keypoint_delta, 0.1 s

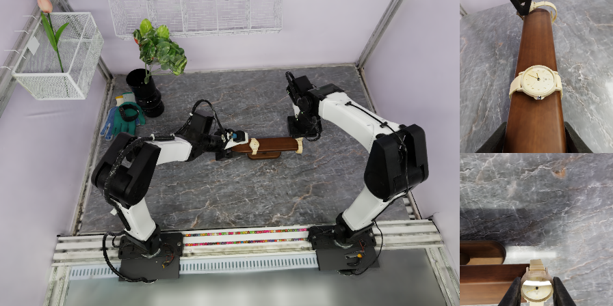R 224 739 450, 5 99 16, 100 -6 6, 32. L 22 771 422, 83 52 18, 6 24 -97, 50. Camera 841, -2 89 46, 100 2 0

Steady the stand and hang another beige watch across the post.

R467499504494497499485502497 L500500499497490541502510459
